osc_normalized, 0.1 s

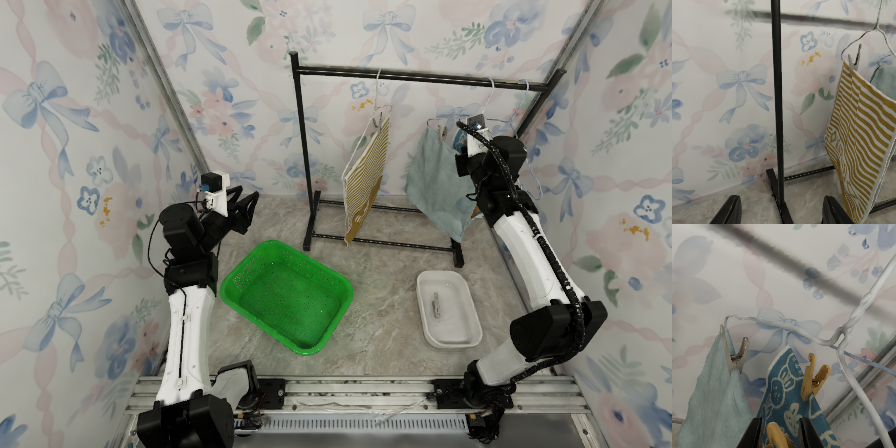R 513 -290 458, 99 -11 -8, -7 -90 42, 19. L 361 286 413, 90 -43 -1, -43 -90 1, 43. Camera -119 76 893, 63 -1 -78, 0 -100 1

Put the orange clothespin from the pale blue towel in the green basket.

[-0.008, 0.006, 0.000, 0.000, 0.000, 0.000, 1.00, 0.000, 0.000, 0.000, 0.000, 0.000, 0.000, 0.05]
